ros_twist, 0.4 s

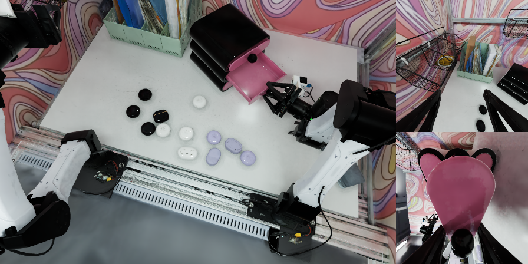R 366 -182 85, 38 93 -2, -2 -2 -100, 50. L 198 362 387, 93 23 -27, 24 -97 0, 71. Camera -96 -66 696, 38 10 -92, 28 -96 0

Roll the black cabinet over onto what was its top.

right_twist: {linear: {x: -0.027, y: -0.043, z: 0.000}, angular: {x: 0.00, y: -0.02, z: 0.02}}
right_gripper: {position: 0.047}
left_twist: {linear: {x: 0.000, y: 0.000, z: 0.000}, angular: {x: 0.00, y: 0.00, z: 0.00}}
left_gripper: {position: 0.072}
